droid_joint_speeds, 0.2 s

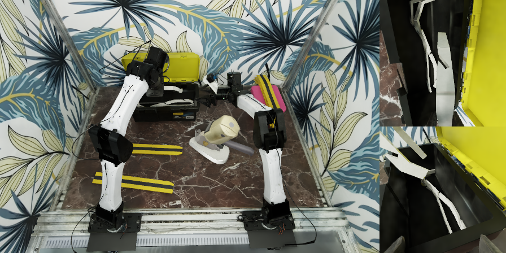R joints 10 138 111 -7 -59 -28, 558 -48 141, 26 92 -29, 96 -28 -4, 76. L joints -22 124 139 -72 -13 -109, 495 144 254, 56 0 -83, 83 0 56, 14. Camera -140 24 891, 56 -2 -83, -2 -100 1

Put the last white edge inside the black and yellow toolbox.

[-0.01, 0.00, 0.00, 0.00, 0.00, -0.01, 0.13, 0.08, 0.45, -0.03, 0.39, 0.11, 0.11, 1.00]
